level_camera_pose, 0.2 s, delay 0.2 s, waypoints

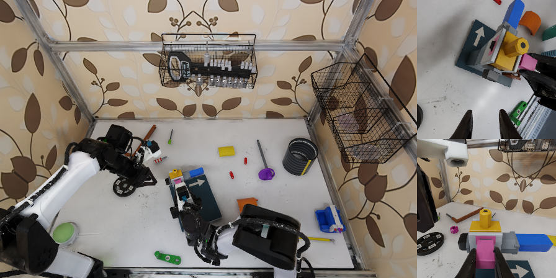R -112 728 378, -34 0 94, 94 0 34, 19. L -210 708 395, 52 85 8, 63 -32 -71, 28. Camera 901, -1 78 63, 100 2 0
R472682344466500594594500534019 L448677349552585508563468429028

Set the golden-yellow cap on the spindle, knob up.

R472682347466499594594501534000
